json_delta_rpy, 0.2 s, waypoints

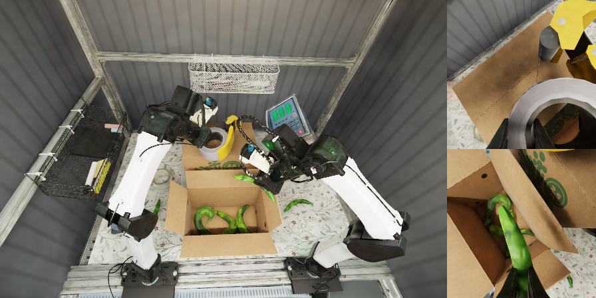R 194 -69 356, 26 38 -89, 84 -55 1, 13. L 360 103 391, 54 -36 -76, -63 -77 -9, 27. Camera -120 69 897, 63 -5 -77, -4 -100 3

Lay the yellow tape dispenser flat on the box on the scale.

{"right": {"position": {"x": -9.1, "y": 31.2, "z": -19.7}, "rotation": {"roll": -2.9, "pitch": 1.5, "yaw": 5.4}, "grip": 0.00}, "left": {"position": {"x": 42.8, "y": 7.3, "z": 2.8}, "rotation": {"roll": -1.3, "pitch": -3.2, "yaw": 7.7}, "grip": 0.00}}
